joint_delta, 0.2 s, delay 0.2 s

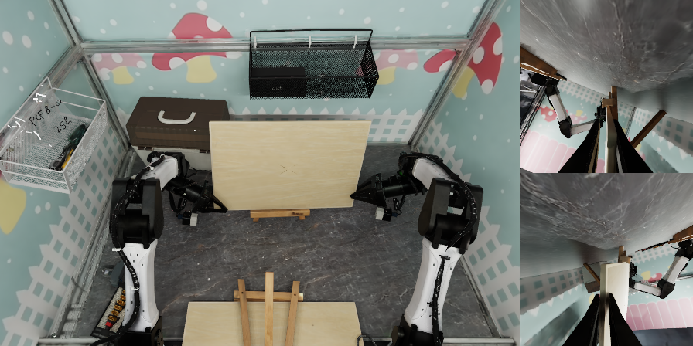R joints -14 134 105 -72 -60 96, 438 -263 92, 11 86 -49, -91 29 30, 13. L joints -2 134 103 -74 56 -97, 397 157 78, -16 -83 -54, 93 6 -36, 18. Camera -122 44 880, 64 0 -77, 0 -100 0

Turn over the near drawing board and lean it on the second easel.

R501488500506500491498 L507513515471492498496
